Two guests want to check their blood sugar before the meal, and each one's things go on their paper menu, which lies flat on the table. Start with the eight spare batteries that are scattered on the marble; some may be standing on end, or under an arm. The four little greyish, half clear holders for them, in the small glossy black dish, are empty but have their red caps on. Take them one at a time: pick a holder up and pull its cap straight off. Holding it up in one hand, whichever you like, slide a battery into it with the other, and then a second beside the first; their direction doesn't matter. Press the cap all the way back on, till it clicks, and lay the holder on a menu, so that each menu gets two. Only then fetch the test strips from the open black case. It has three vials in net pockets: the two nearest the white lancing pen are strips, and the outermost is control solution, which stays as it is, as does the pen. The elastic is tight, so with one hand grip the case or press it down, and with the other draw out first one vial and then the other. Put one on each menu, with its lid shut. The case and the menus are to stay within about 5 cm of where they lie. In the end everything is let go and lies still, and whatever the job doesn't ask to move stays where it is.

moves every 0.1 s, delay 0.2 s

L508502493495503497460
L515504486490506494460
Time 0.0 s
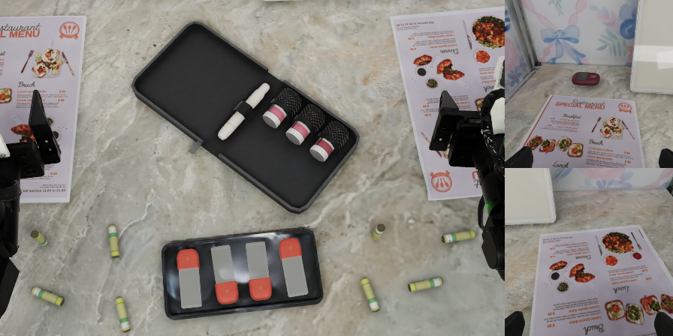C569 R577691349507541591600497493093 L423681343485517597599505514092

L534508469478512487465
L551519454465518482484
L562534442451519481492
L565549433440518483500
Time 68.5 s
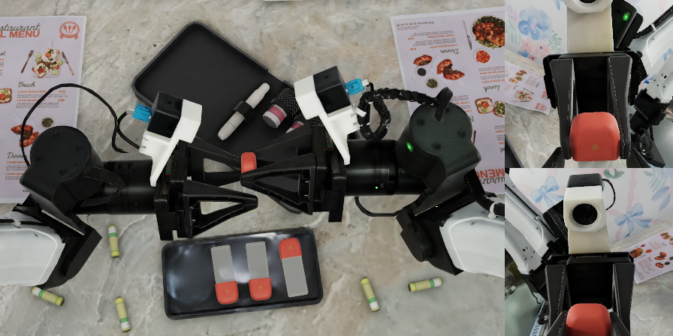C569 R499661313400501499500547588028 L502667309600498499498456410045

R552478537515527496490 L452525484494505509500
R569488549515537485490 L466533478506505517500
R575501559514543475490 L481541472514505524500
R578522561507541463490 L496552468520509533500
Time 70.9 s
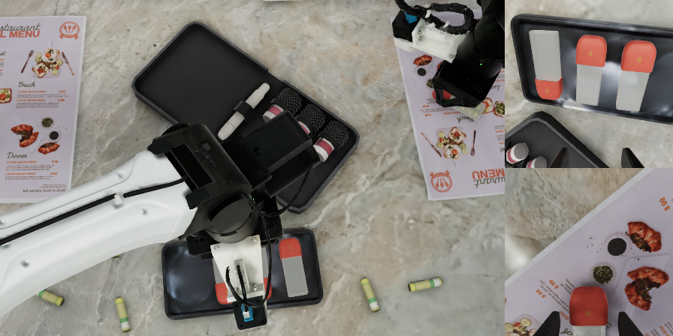C569 R572708360493600507553498585042 L499693303511599508402512483038

R504460499499499499500 L476519473486502513500
R499460494497499500500 L478517474487501512500
R496465490495499501500 L480513477489501510500
R498476490496499501500 L483507482492500508500
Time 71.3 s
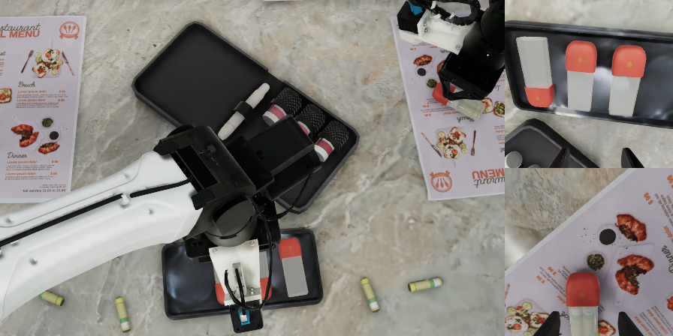C569 R573701361493600506553499585042 L497696301506600503401506484038

R499482494 L488503488494500505500
R500487497 L492501494497499503500
R500488501 L496501497
R501488503503499499500 L498501500
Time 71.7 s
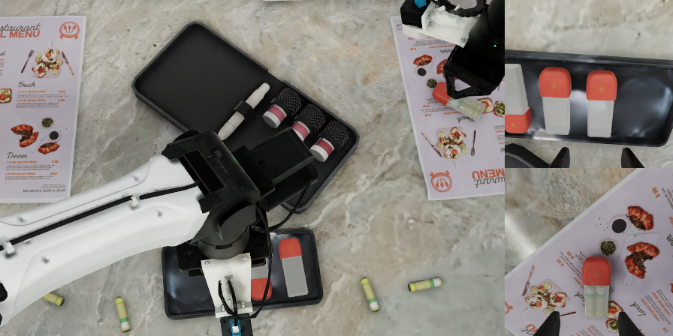C569 R573698357492600500553505585042 L493697296500600496401500485038

R501488504503499499500
R501490504503500499500
R501491503 L501500502
R501494502
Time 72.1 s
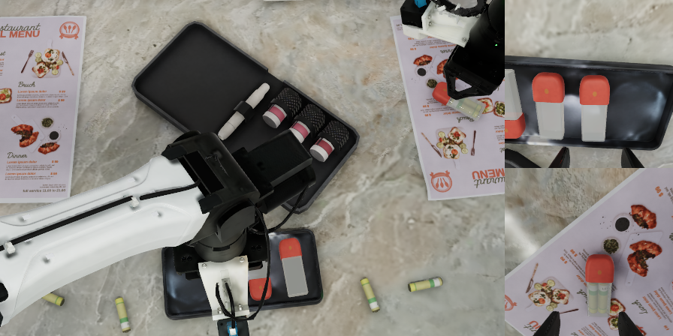C569 R572697358492600500552504585042 L493698296499600496401499485038

R501495501 L501500502
R501497501
hold
hold
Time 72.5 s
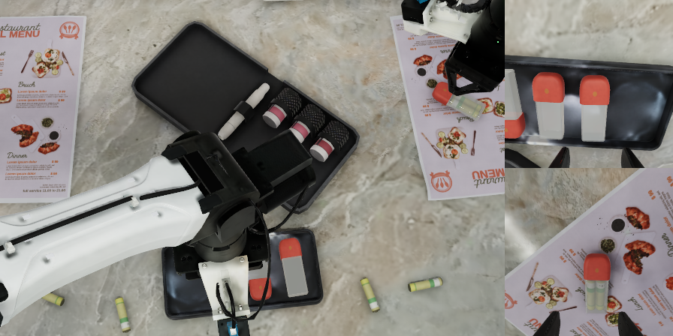C569 R572695358492600502552503585042 L493698296499600496401499484038

hold
hold
hold
hold
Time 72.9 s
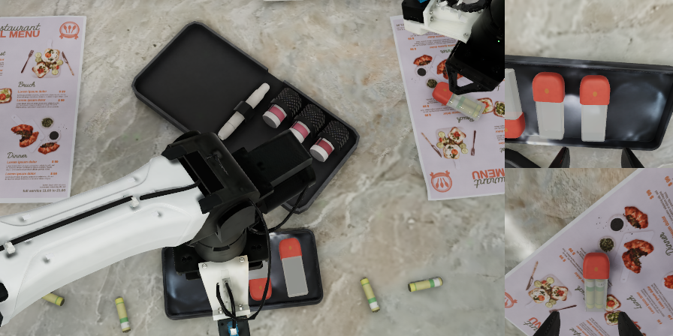C569 R573695358493600502552502585042 L493698296499600496401499484038

L501501502
L500503503
L500508505
L499512507500501500500
L498516508
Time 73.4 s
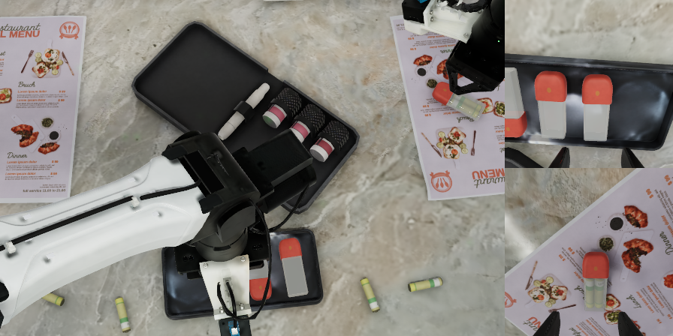C569 R573695358493600502552502585042 L493698296500600496401499484038

L498517509
L499519507
L500520505501503500500
L500521502
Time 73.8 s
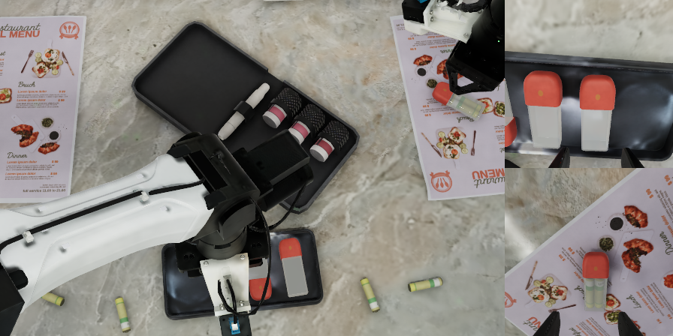C569 R573695358493600502552502585042 L493703298499600495401498484038

L501521502
L501516502
L502512502
L502506502
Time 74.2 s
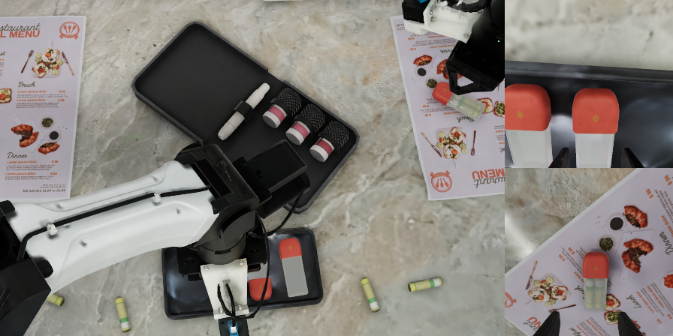C569 R573695358493600502552502585042 L492710297498600495401497484038

L502503501
hold
hold
hold
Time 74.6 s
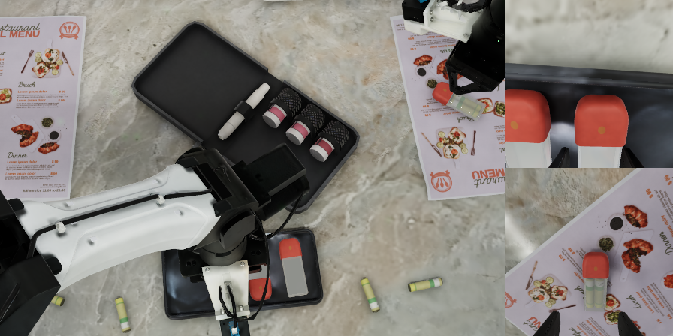C569 R573695358493600502552502585042 L493711298500600496401499484038

L498501500
hold
hold
hold
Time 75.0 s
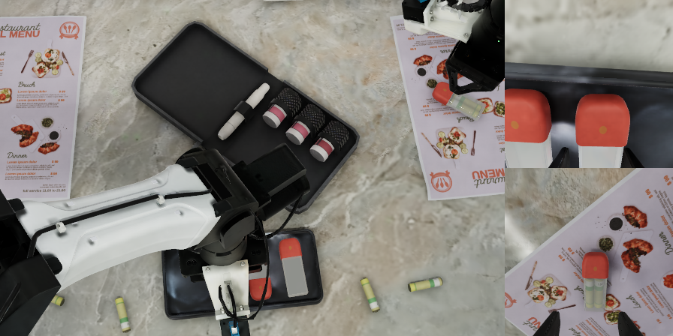C569 R573695358493600502552502585042 L493711298499600496401499485038

hold
L499500500500500500462
L499500500499500500462
L499500499499499500475
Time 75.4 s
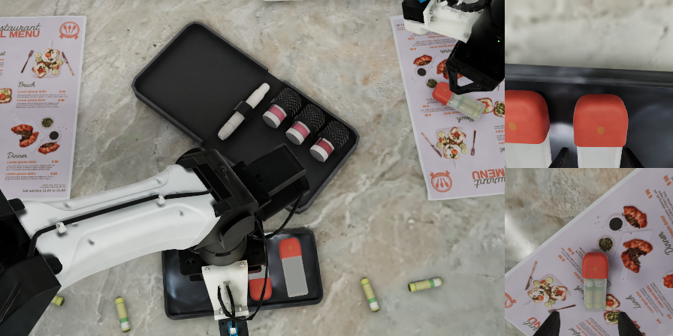C569 R573695358493600502552502585042 L493711298500600497401499486025

L499500499499500500475
L499500499499499500475
L499494499
L499487499
L500473500499495497490
L501461501498490493490
L507455505498476483490
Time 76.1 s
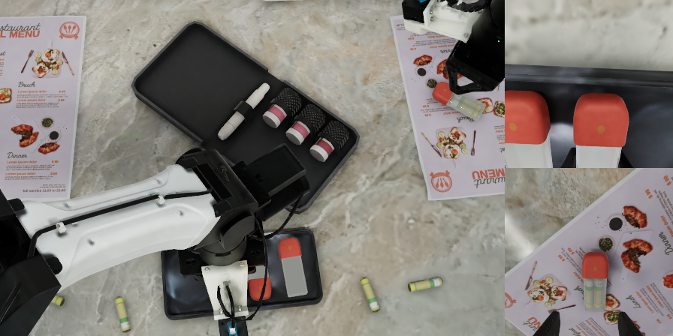C569 R573695358493600502552502585042 L492711297498600495401497486025

L511454507497465475490
R498499499501500502500 L513460506494456469490
R496498498503501503500 L516467505491453466490
R484492489509507511516 L522468508487452462490
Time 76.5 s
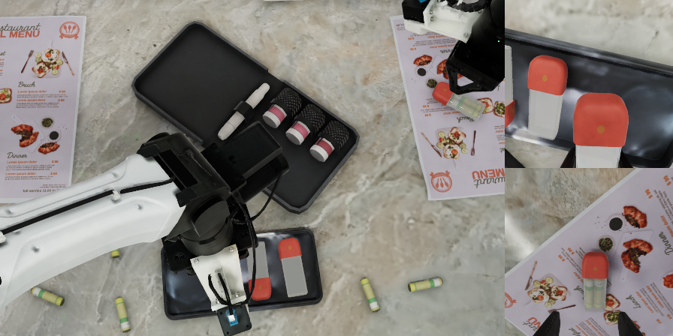C569 R573695358493600502552502585042 L490701299515599495409512460025

R471485480516512519516 L527465512485452459490
R455472472523516531508 L530460515482454456490
R444461477530519540500 L531456515480456454490
R435457480531516550500 L532452516477460452490
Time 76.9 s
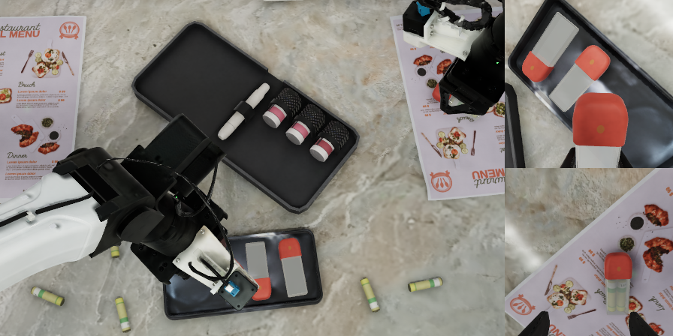C569 R567694348481598511560502580057 L490697299545589497445525420025

R429456481529511555500 L531447517475464450490
R426453480524502559500 L531442519471469448490
R424449476520495560500 L530437520470474447490
R425443472515485559500 L529431520467482447490
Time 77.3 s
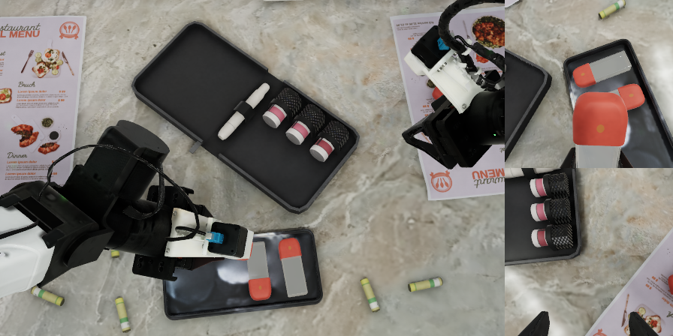C569 R549685335445574538569515571057 L493693301575567504493513401025

R426440466512477556500 L527426519466489446490
R430438463509469549500 L523429517468497452490
R435439458508464542500 L518430512472502456490
R450448464507468531500 L513436507483505466490
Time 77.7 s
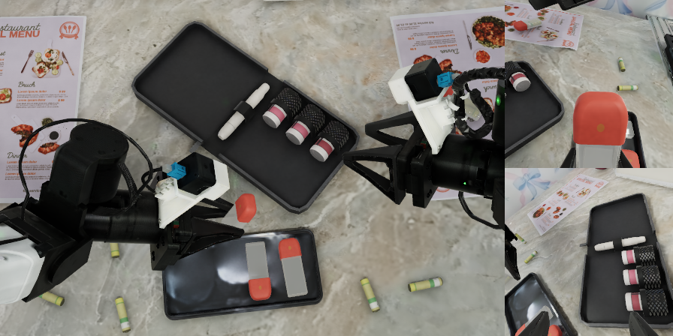C569 R527674324411531532543541580057 L499684306595531505514473405025

R465461469506473523500 L508444503493505475490
R482473478506483514500 L503455500501504482490
R494483487505490508500 L501465500505503488490
R500491492504496504500 L500475501506502491490
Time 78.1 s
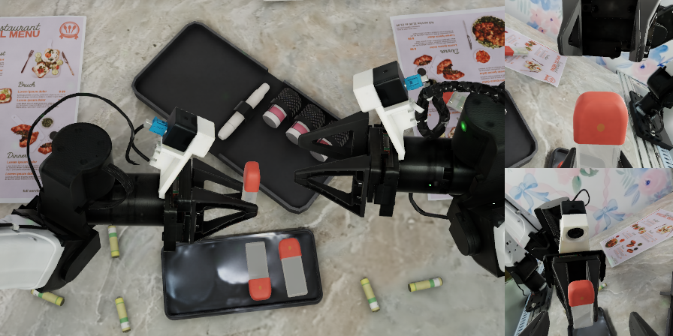C569 R512662316400505506507547588057 L502674308600508500504452412025

R501497495503498502500 L500480501506501493490
R501501496 L500482502506500494490
R501502497 L500485502506500495490
R501503498 L500488502505500497490
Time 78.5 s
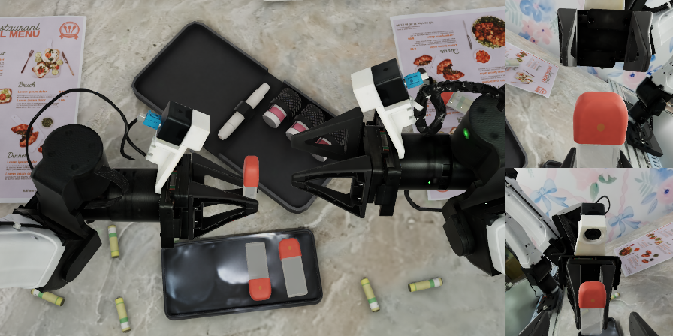C569 R512659314400502503503544590057 L502671308600504499500453412025

R500503499 L500492502504500498490
R500503500 L501494501503500499490
R500503501 L501495501
R500502501 L501495501
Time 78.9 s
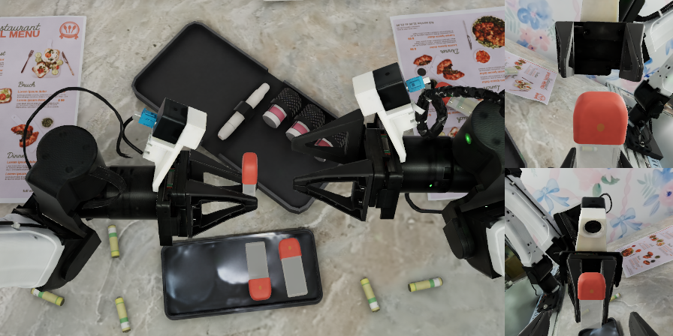C569 R512659313400501502502543590057 L502669308600501498499455411025

L501496501
L501497501
hold
hold
